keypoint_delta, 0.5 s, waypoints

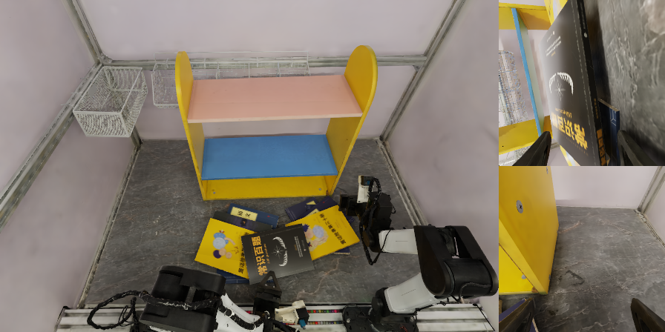R 380 786 524, 4 40 92, 100 -5 -2, 92. L 61 821 229, 22 34 91, -8 94 -33, 64. Camera 872, 0 77 64, 100 0 0

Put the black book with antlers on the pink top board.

L501499495495493504496501499
